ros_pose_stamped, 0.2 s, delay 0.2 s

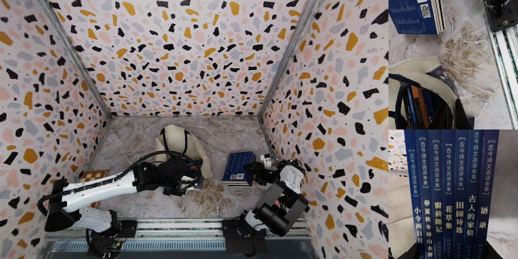R 232 -341 139, 49 64 -59, -25 -55 -80, 57. L 140 -49 203, 18 -56 -81, -94 15 -32, 8. Camera -122 -67 895, 64 -1 -77, 0 -100 0
right_pose: {position: {x: 0.2319, y: -0.3414, z: 0.1394}, orientation: {x: -0.863, y: 0.227, z: -0.172, w: 0.418}}
right_gripper: {position: 0.0569}
left_pose: {position: {x: 0.1402, y: -0.0486, z: 0.2034}, orientation: {x: 0.582, y: -0.752, z: 0.291, w: 0.104}}
left_gripper: {position: 0.0080}

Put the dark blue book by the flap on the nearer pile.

right_pose: {position: {x: 0.2422, y: -0.3206, z: 0.1146}, orientation: {x: -0.777, y: 0.237, z: -0.223, w: 0.538}}
right_gripper: {position: 0.0177}
left_pose: {position: {x: 0.1406, y: -0.0497, z: 0.2064}, orientation: {x: 0.580, y: -0.752, z: 0.297, w: 0.098}}
left_gripper: {position: 0.0000}
